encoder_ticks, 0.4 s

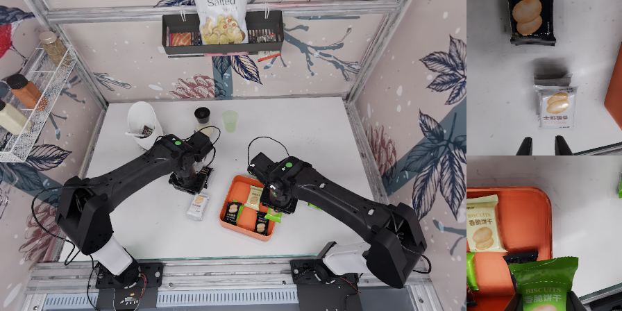R joints 42 79 61 -69 7 65, 182 -165 112, 9 -7 -99, -38 -92 3, 36. L joints -39 99 79 -70 0 -18, 240 112 108, -1 1 -100, -36 -93 0, 20. Camera -91 -34 866, 52 1 -85, -2 -100 -2
2529,2952,2739,1260,2127,2785,36,1601,3171,2942,1252,2047,1846,20

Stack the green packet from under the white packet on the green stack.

2355,2863,2672,1282,2122,2580,32,1564,3189,2962,1243,2031,1806,20
